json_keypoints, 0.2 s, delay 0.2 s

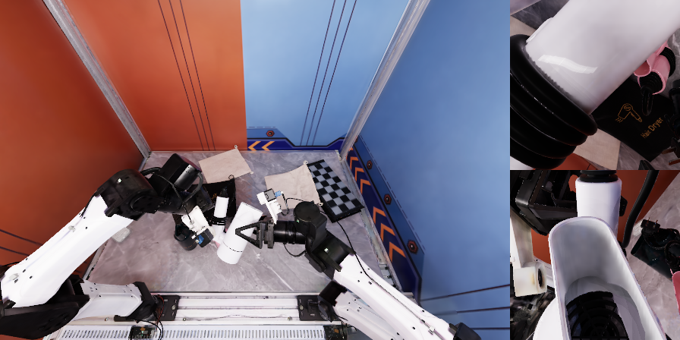R 162 -28 282, 13 98 -13, 59 -18 -79, 65. L 222 87 287, 33 -32 -89, -40 81 -44, 52. Camera -55 -63 793, 65 0 -76, 0 -100 -1
{"right": {"points": [146.4, -146.0, 297.8, 137.0, -20.3, 315.3, 186.8, -35.8, 248.5]}, "left": {"points": [182.6, 125.3, 393.9, 208.2, 116.1, 271.7, 236.6, 58.3, 303.0]}}

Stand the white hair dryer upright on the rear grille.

{"right": {"points": [145.6, -145.3, 298.3, 147.8, -23.4, 300.4, 173.6, -30.9, 266.4]}, "left": {"points": [169.9, 95.1, 386.4, 192.3, 84.0, 263.6, 218.7, 24.3, 295.2]}}
